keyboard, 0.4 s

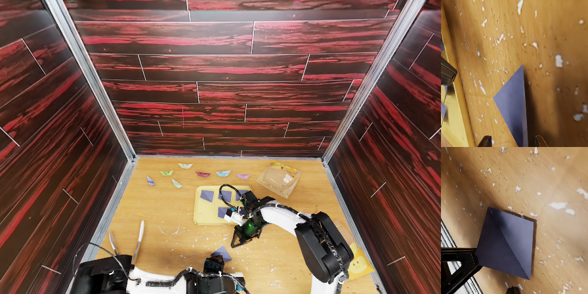R 44 834 270, -60 71 -36, 58 70 42, 0. L -13 849 214, 29 67 68, -15 74 -66, 27. Camera 888, -1 71 70, 100 1 0

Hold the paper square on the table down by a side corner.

-
